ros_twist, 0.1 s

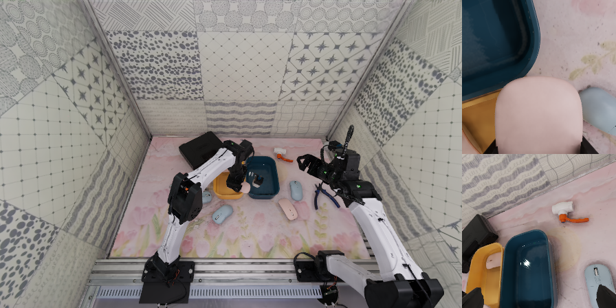R 340 -257 273, 81 22 -55, -8 -88 -47, 93. L 328 21 117, -5 -14 -99, -94 33 0, 56. Camera -109 63 883, 63 -1 -78, 0 -100 1

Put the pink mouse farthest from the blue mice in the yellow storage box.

right_twist: {linear: {x: 0.000, y: 0.000, z: 0.000}, angular: {x: 0.00, y: 0.00, z: 0.00}}
right_gripper: {position: 0.093}
left_twist: {linear: {x: 0.117, y: 0.058, z: -0.003}, angular: {x: 0.00, y: 0.04, z: 0.48}}
left_gripper: {position: 0.051}
